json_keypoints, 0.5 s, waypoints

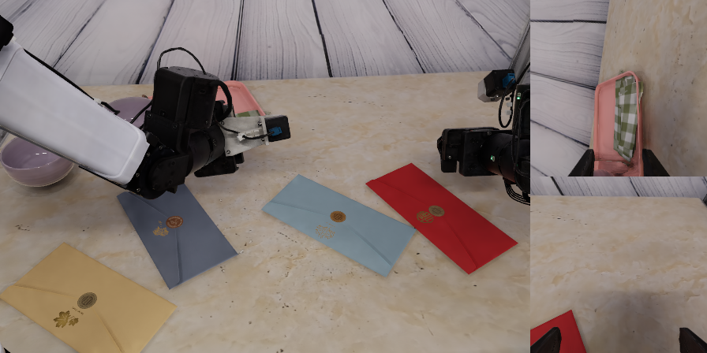R 395 -313 85, 88 -3 -48, -2 -100 3, 88. L 411 74 114, 85 -32 -42, -49 -16 -86, 35. Camera -149 40 516, 74 -3 -67, -4 -100 -1
{"right": {"points": [289.4, -309.5, 142.4, 395.8, -259.5, 83.5, 393.8, -367.0, 86.8]}, "left": {"points": [308.9, 112.9, 164.9, 397.3, 69.9, 90.9, 424.0, 78.8, 137.8]}}

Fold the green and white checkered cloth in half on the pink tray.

{"right": {"points": [289.4, -309.5, 142.5, 395.9, -259.5, 83.6, 393.8, -367.0, 87.0]}, "left": {"points": [304.4, 116.4, 172.8, 392.1, 74.0, 97.5, 419.7, 84.1, 143.9]}}
